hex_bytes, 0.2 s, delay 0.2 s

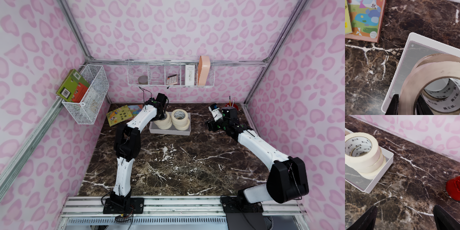R 239 691 532, -26 63 73, 91 -10 41, 75. L -119 765 612, -20 88 44, 95 5 32, 24. Camera 880, 0 77 64, 100 0 0

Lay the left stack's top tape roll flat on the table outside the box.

87A7628728597B77D741174E74378D7C57EA87CFFF
